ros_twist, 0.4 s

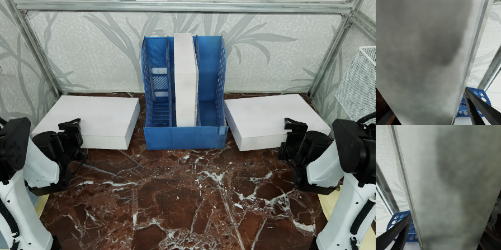R 444 -347 74, 97 4 -26, -26 0 -97, 94. L 442 368 70, 96 -3 -27, 27 0 96, 93. Camera -117 -1 707, 68 -1 -73, 0 -100 1

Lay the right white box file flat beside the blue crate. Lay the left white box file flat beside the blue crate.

right_twist: {linear: {x: -0.042, y: 0.011, z: -0.007}, angular: {x: -0.01, y: 0.45, z: -0.05}}
right_gripper: {position: 0.094}
left_twist: {linear: {x: -0.041, y: -0.011, z: -0.007}, angular: {x: 0.00, y: 0.46, z: 0.06}}
left_gripper: {position: 0.094}
